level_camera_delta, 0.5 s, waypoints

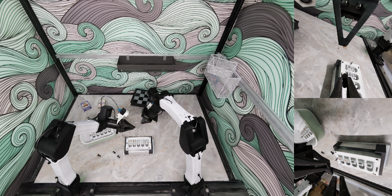R -19 680 450, -54 84 -11, 83 51 -21, 6. L -87 712 430, 97 24 -6, 4 -41 -91, 8. Camera 854, 1 72 69, 100 -1 0

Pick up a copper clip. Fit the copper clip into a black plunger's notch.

R482500504497503507494 L515490509501500493492
